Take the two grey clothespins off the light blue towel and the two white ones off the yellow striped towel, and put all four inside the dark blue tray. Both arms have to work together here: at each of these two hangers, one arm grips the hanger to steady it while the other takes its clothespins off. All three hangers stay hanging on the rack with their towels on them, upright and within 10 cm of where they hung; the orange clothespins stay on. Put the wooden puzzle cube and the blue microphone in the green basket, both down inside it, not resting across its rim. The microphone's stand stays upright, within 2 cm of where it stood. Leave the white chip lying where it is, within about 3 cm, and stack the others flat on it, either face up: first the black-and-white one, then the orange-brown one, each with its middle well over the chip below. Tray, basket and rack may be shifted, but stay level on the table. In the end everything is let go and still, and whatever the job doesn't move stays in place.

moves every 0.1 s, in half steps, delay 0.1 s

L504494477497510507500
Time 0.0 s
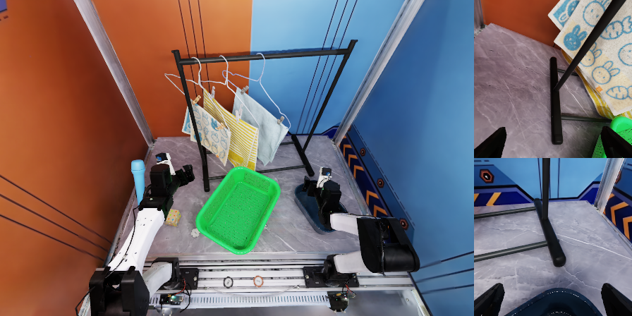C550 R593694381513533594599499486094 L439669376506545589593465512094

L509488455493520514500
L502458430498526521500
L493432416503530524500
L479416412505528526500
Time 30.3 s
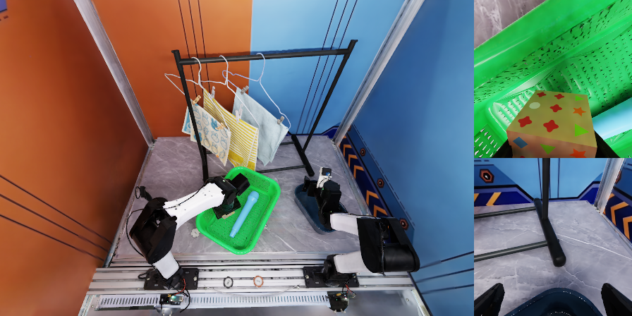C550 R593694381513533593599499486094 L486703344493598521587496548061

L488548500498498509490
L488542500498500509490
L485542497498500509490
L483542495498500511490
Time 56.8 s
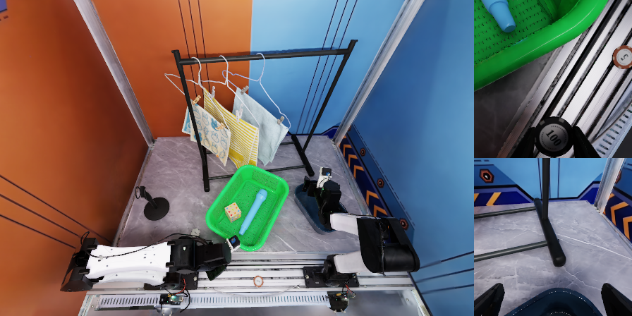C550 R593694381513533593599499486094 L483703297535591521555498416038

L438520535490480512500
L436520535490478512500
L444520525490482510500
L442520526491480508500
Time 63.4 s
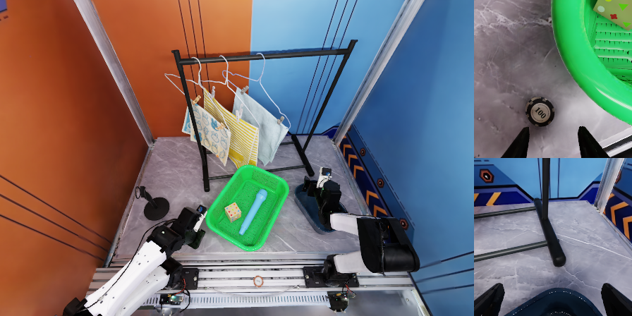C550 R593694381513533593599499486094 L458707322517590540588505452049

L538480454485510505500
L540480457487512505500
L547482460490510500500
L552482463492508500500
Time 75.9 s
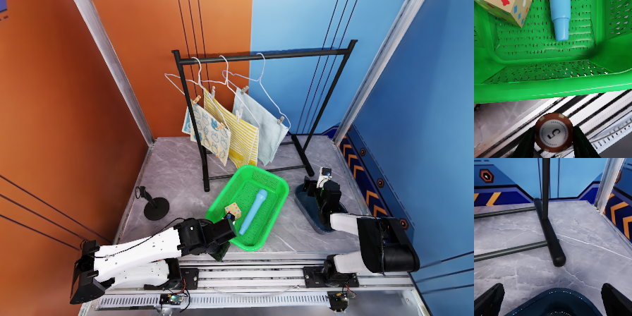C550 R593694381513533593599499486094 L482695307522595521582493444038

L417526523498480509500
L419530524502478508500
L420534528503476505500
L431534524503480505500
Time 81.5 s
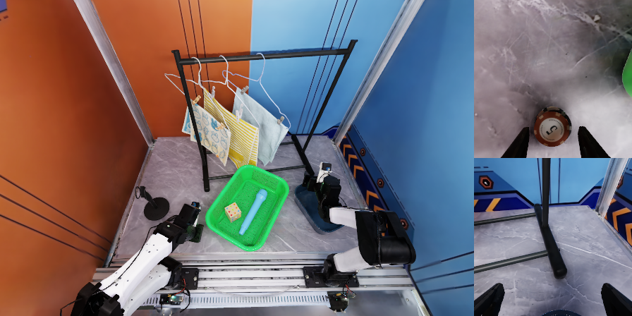C550 R594692388513531594599500487094 L453713328509591540598500479049

R500466582508492498486 L478484535529512500500
R502466583510492498486 L472494544529504504500
R502468581510492498492 L468496553529498504500
R502470583509494496487 L472482565533496504500
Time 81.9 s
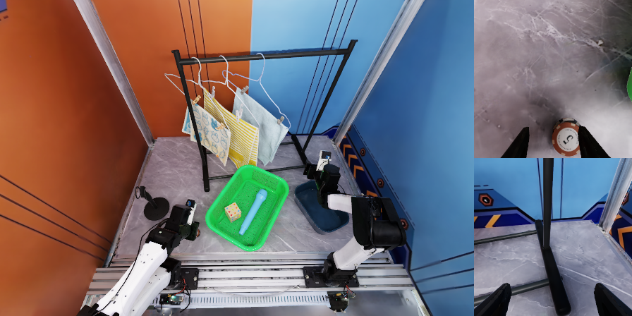C550 R595686401511526596599501488080 L448711333509585552598503478049

R502470583511492496487 L476472572535494503500
R502468581511494496493 L480468573535494501500
R506470582514494497492 L485462576535492499500
R505468585516494497492 L485456578535492499500
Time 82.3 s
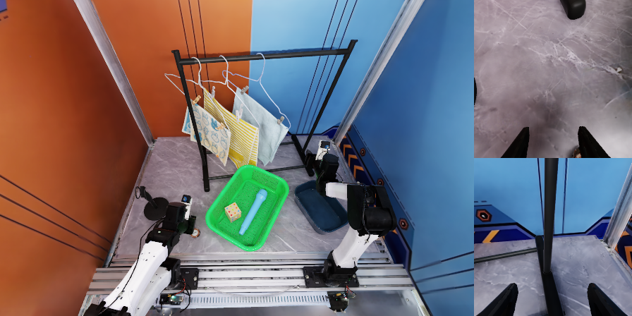C550 R596682414510521597599501490066 L444709341505578563598507484049

R504470583516494497500 L489452578535494499500
R504470573514494497500 L490442585538494498500
R505472564514494497500 L492430595542492498500
R504476552511494496500 L494426591540494498500
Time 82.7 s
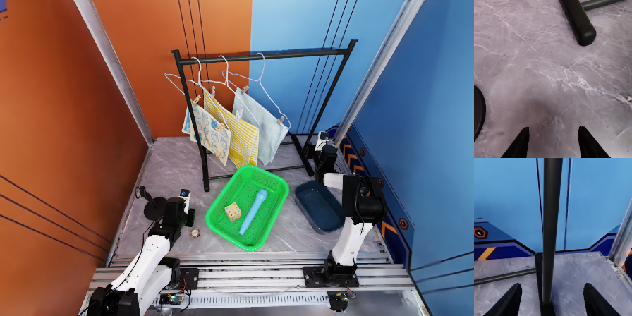C550 R598678426509514599600501491060 L443708350504572570599507488049

R501486535507496496500 L497414598542494496506
R497496517504496497500 L500404602546494495506
R496498509 L501406600544494495500
R496498509 L505406599544494495500
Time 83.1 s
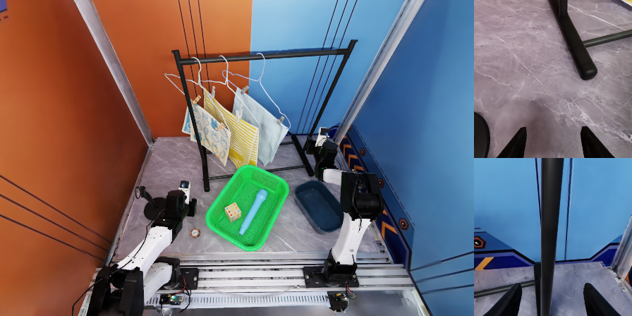C550 R598676431508511599600501492060 L443702361503562578599507491054

R496498509 L507404598546494493500
R496498509 L509406596544496493500
R497498507 L513404597546496493505
R499500504 L516404599546494493505
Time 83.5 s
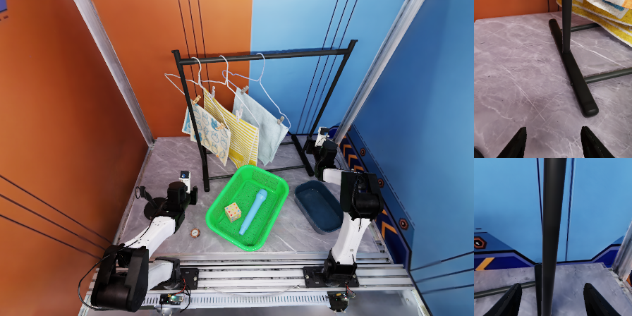C550 R598676432507511599600500493060 L444695373502551586600506494055

L517406595546494493500
L515406595546492493500
L515404595547492493500
L514408589546492493500
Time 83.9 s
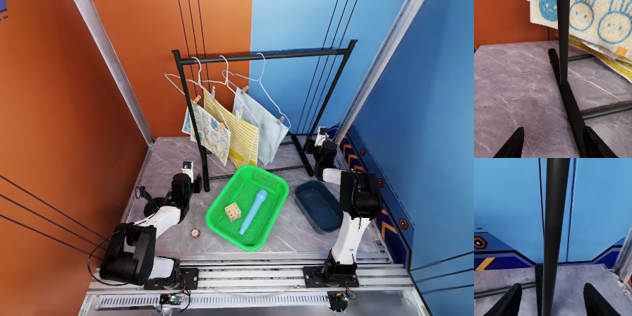C550 R598676432506510599600500494060 L447689386502539592600504496059

L512414583544492493500
L510422573540492494500
L509430566538494495500
L507436556534494495500
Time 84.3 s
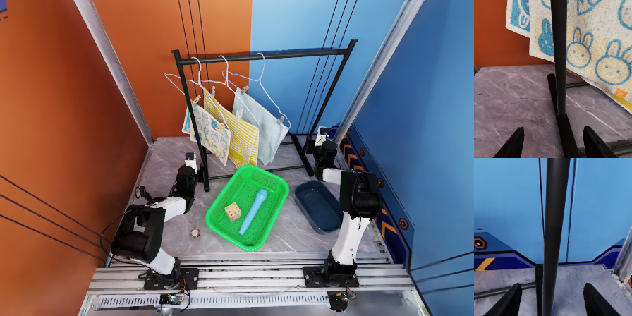C550 R598676432506510599600500494060 L450683397500526597600503499059

L504442542528494497500
L503446536524496497500
L504452532522498498500
L502460532520498496500
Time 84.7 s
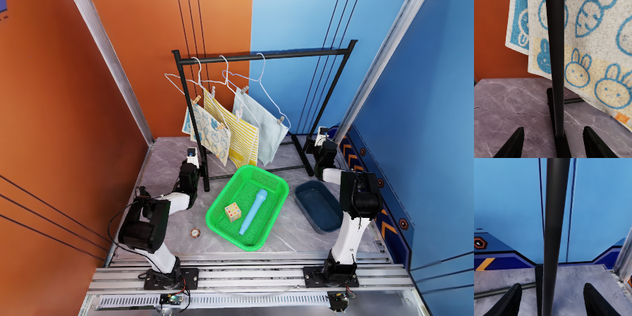C550 R598676432506510599600500494060 L451679403499518598600502501059

L504466530516498499500
L503466528516498499500
L505464527516498499500
L505466524516498499500
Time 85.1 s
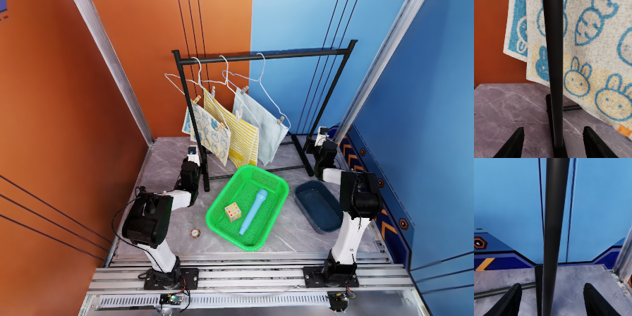C550 R598676432506510599600500494060 L452679406499514599600501501059

L502470520514498499500
L501472514512498500500
L498470513512498500500
L498470511510498500500
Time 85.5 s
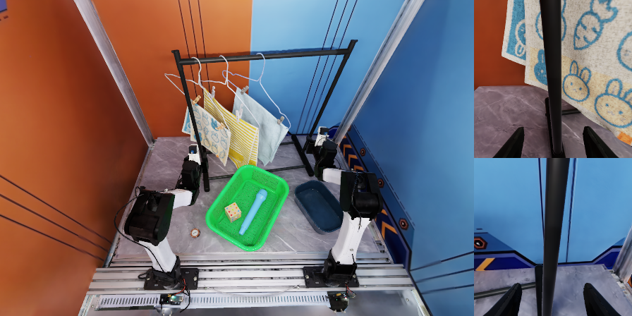C550 R598676432506510599600500494060 L452678407498513599600501501059

L500472510510500500500
L500476508508500498500
L499486506
L498496502
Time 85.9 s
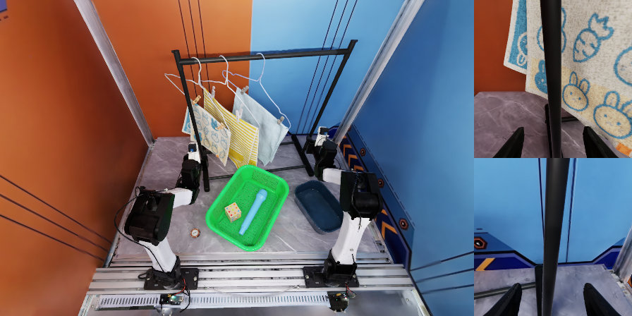C550 R598676432506510599600500494060 L452675408498509600600500502059

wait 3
L502504500
hold
hold
R502504518 L501506524
R501508536 L500510549
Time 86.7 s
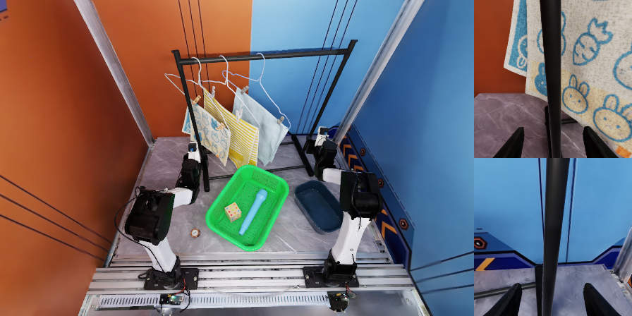C550 R598675432506510599600500494060 L452674409498508600600500502059

R502510551 L499508569
R502514551496500501500 L494506575
R502512551 L493504548
R502508551 L494506524
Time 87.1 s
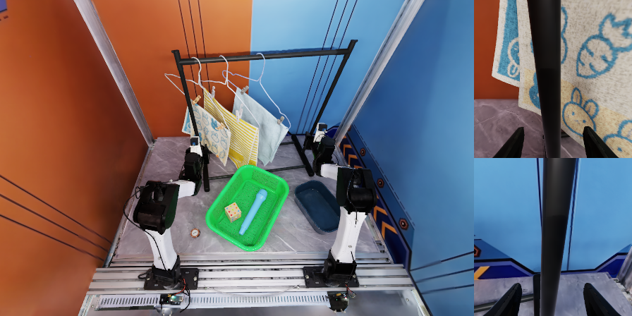C550 R598676440506508599600500494060 L453675419497506600600500503059

R500508533496500501493 L498512502494502501493
R499514515494500501493 L498512500494502501493
R498518500494500501486 L498512500496502501486
R498516498494500501486 L498512500496502501486
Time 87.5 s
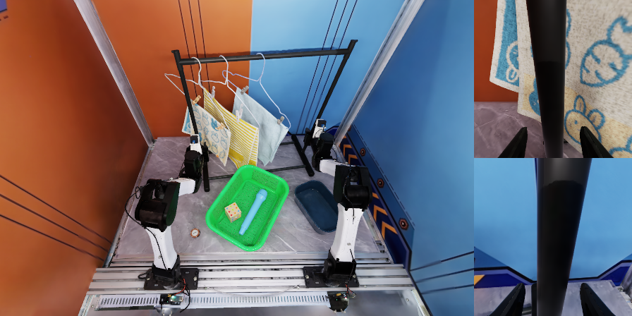C550 R599675446506507600600499494051 L453675421498506600600500502050

R498514498494500501486 L498510500496500501486
R498514498494500501486 L498510500496500501486
R498512498496500501486 L498508500496500501486
R498508500498500500486 L498504500498500500486
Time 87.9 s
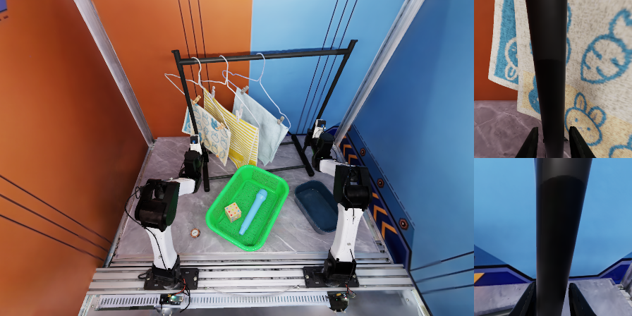C550 R599676446506509599600500494029 L452675421498508600600500502029

R500506500498500500486 L500502500500500500486
R502506500498502500487 L500498500500500500488
R504506499498502498489 L498498500502498500489
R504504499499502494489 L498498500500498502493
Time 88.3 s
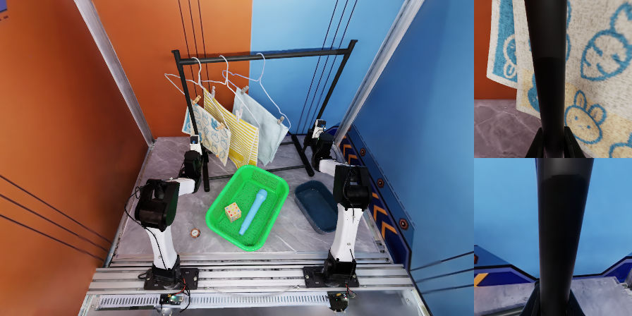C550 R598676446505509599600503494019 L453676421499509600600500501019

R504504499498502492493 L498498500500498502493
R504504499498502490493 L498498500500500502493
R503504495498500492493 L499498496
R504502491500500492490 L500496492502500502490
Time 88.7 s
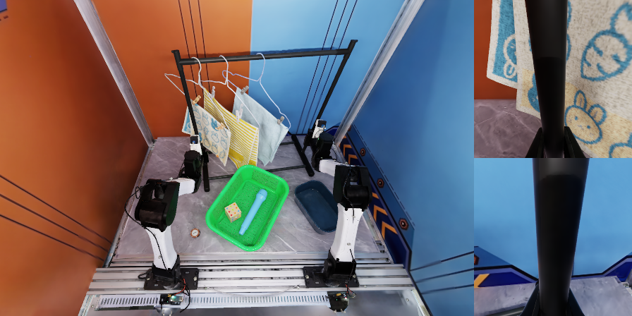C550 R598676446505509599600504494018 L453676421499509600600500501019

R506502480500500492490 L500496482
R506500470500500492490 L502496471
R509500455500500492490 L506498456
R511502445498502490490 L507496444
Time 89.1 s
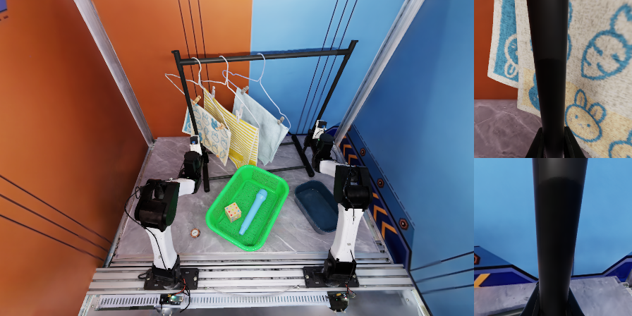C550 R598676444505508600600504495018 L453676420499508600600499501019

R515502440496502491490 L506496436
R517502440496502491490 L508498435
R515500454496502491490 L506496450
R516500456496502491490 L507496454
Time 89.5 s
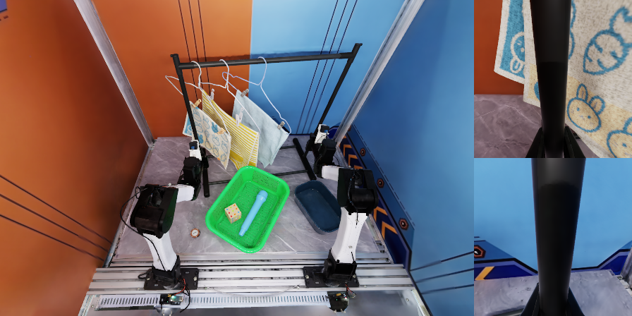C550 R599676437505507600600505495018 L453676412499507600600498501019

R514502458496500491490 L506496458499498504490
R514502456496502491490 L506496456499498506490
R513502465494500491490 L505496464499498506490
R510502469494500489490 L504496467499498506490
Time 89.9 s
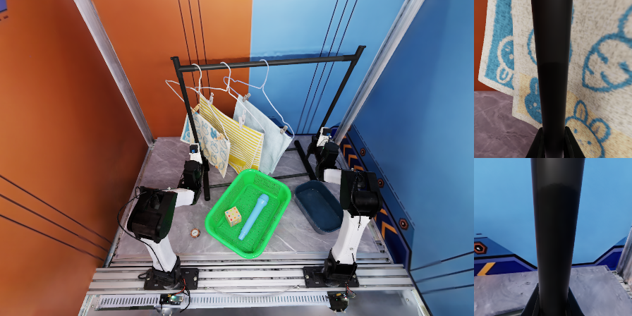C550 R600676432505507600600505494018 L454676408499507600600498501019

R511502471494500489490 L502496469499498506490
R510502467494500489490 L504496467499498506490
R510502467494500489490 L502496467499500506490
R510502469494500489490 L502496469499500506490
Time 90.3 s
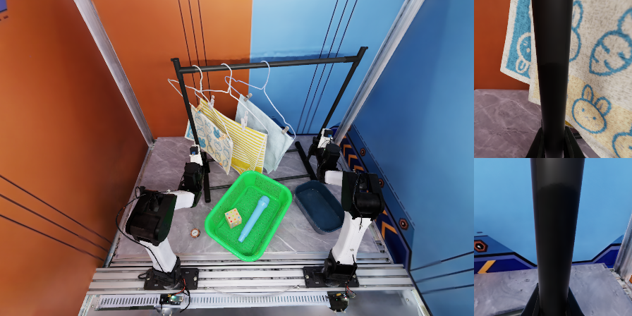C550 R601676430506507600600505494018 L455676406499508600600497502019

R509502472494500489490 L502496469499500506490
R507502476494500489490 L501496475499500506490
R508502480494500489490 L500496480499500506490
R507502482494500489490 L500496482499500506490
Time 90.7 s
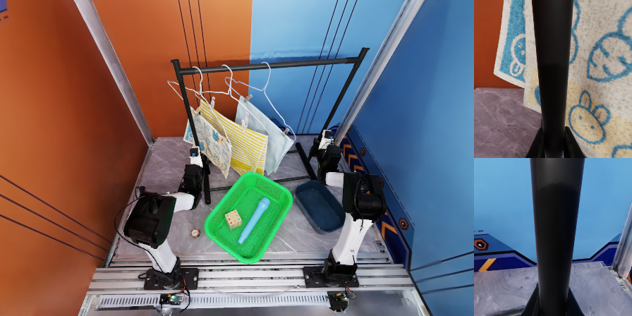C550 R601676428506508600600505494018 L455676404499508600600497502019

R507502484494500489490 L500496482499500506490
R507502484494500489490 L501496484499500506490
R507502484494500489490 L499496486499500506490
R507502486496502489490 L500496492499500506490
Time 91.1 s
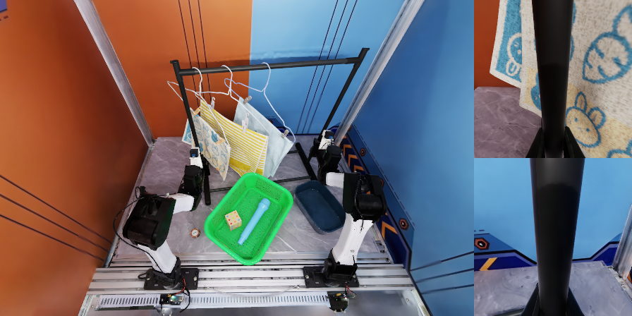C550 R601676427505508600600505494018 L455676402498508600600497502019

R507502493496500491490 L499496496499500506490
R505502495496500491490 L500496500499500506490
R504502497496500491490 L500496502501500506490
R504504499496500491490 L500498502501502506490
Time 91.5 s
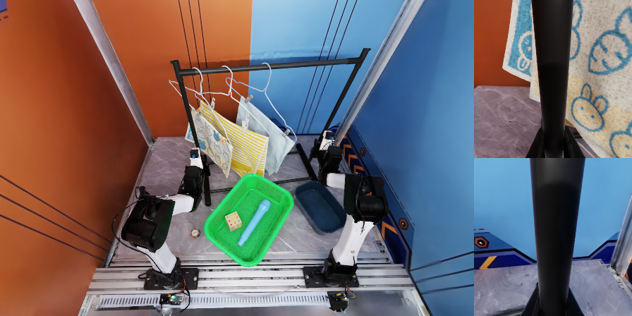C550 R601676426506509599600505494018 L456676401498509600600497502019

R502504500498500490490 L500498502501500506490
R502504500498500490490 L500498502501500506490
R502502500498500490490 L498498502501500506490
R502502500498500492490 L500498502501500506490
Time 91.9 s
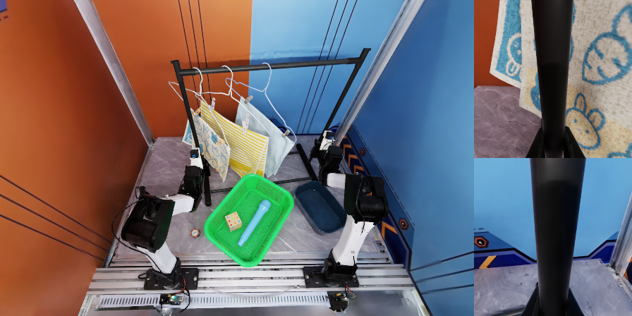C550 R601676426506509599600505494018 L456676401499509600600497502019

R502502500498500492490 L500498502501500506490
R502504500498500492490 L500498502501500506490
R500502500498500492490
R500502500498500492490
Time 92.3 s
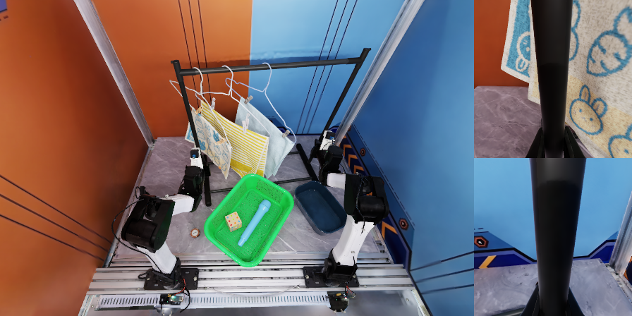C550 R602676426506509599600505494018 L456676401499509600600498502019

R500502500498500492490
R500504500498500492490
R500502500498500492490
R500502500498500492490
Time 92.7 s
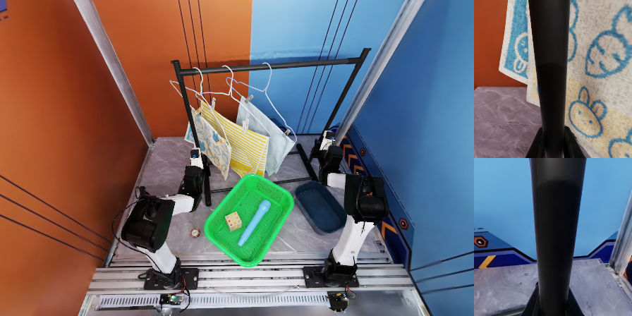C550 R602676426506509599600505494018 L456676401499509600600499501019

R500502500498500492490
R500502500498500492490
R500502500500500492490
R500502500500500492490
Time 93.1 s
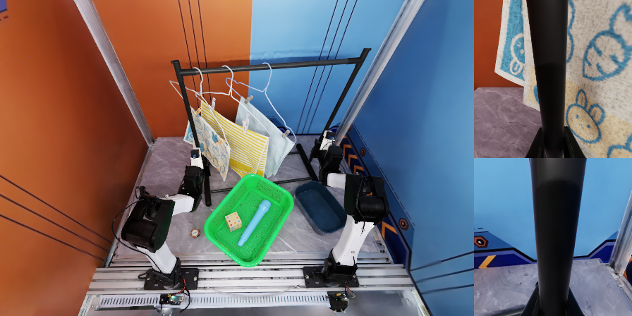C550 R602676426506509599600505494018 L456676401499509600600499501019

R500502500498500492490
R500502500498500492490
R500502500498500492490
R500502500500500492490
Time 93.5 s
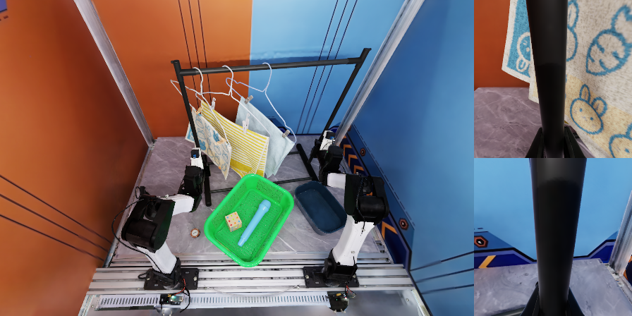C550 R602676426506509599600504494018 L456676401499508600600500501019

R500502500500500492490
R500502500498500492490
R498502500498498492490
R498502500500498492490
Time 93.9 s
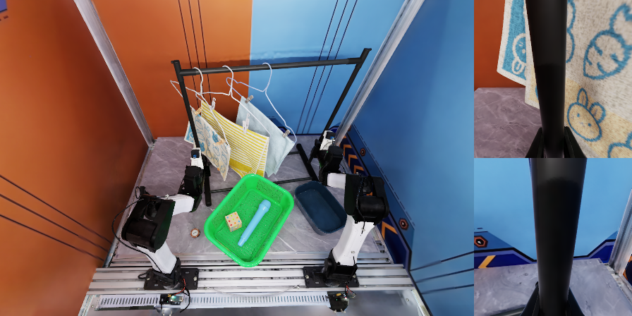C550 R602676426506509599600504493018 L456676401499508600600500501019

R500502500500498492490
R498502500500498492490
R498502500500498492490
R498502500500498492490
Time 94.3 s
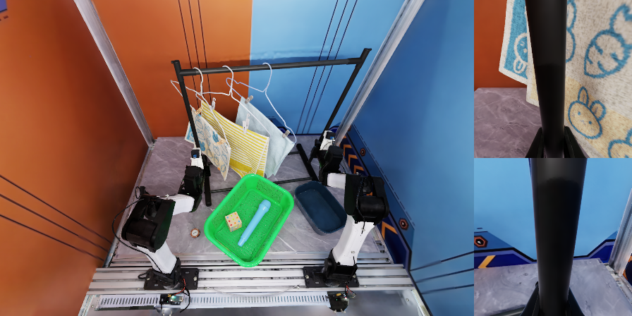C550 R602676426506509599600504493018 L456676401499508600600500501019

R498502500500498492490 L498496500
R498502500498498492490
R498502502498498492490
R498502502498498492490
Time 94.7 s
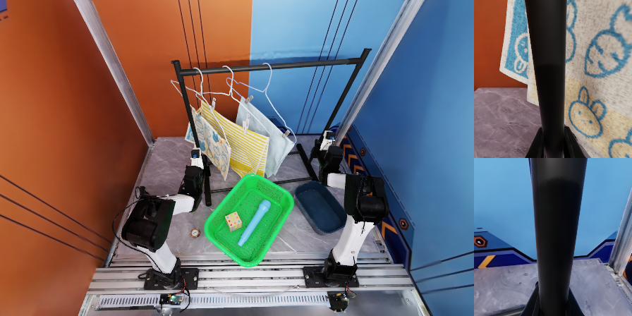C550 R602676426506509599600504493018 L456676401499508600600500501019

R498502502498498492490
R498500500500498492490
R498500502498498492490
R498500502498500492540 L498498500500500500540
R498500500498500492540 L498498500500500500540
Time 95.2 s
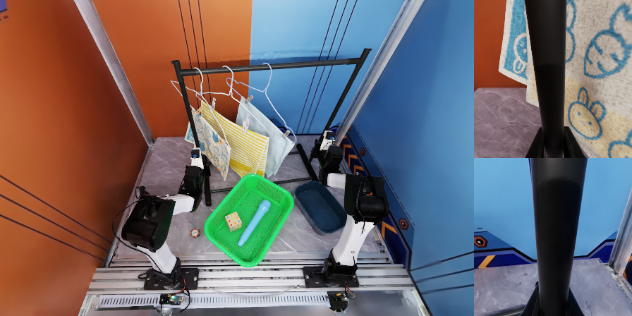C550 R602677426506510599600501494024 L456676401498508600600503501025

R496494503503500505529 L500500500500500488529
R491478504513500522500 L505510495497504474500
R491472506516502529500 L507512495498504470500
R493472505514502530500 L507512495498504470500
